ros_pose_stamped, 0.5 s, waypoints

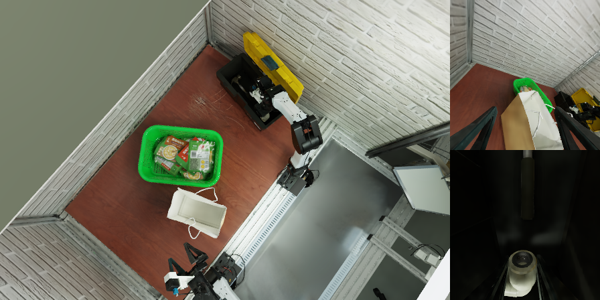R 301 -435 56, 10 5 -99, -24 -97 -8, 39. L 185 258 393, 95 -23 -21, -11 -87 47, 88. Camera 171 26 1443, 11 -14 -98, -78 -62 0
right_pose: {position: {x: 0.3011, y: -0.4352, z: 0.0561}, orientation: {x: -0.991, y: 0.125, z: -0.045, w: 0.033}}
right_gripper: {position: 0.0386}
left_pose: {position: {x: 0.1850, y: 0.2584, z: 0.3925}, orientation: {x: 0.770, y: 0.104, z: 0.586, w: 0.229}}
left_gripper: {position: 0.0884}

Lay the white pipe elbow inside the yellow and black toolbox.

right_pose: {position: {x: 0.3014, y: -0.4303, z: 0.0313}, orientation: {x: -0.991, y: 0.117, z: -0.046, w: 0.045}}
right_gripper: {position: 0.0000}
left_pose: {position: {x: 0.1849, y: 0.2584, z: 0.3926}, orientation: {x: 0.770, y: 0.104, z: 0.587, w: 0.229}}
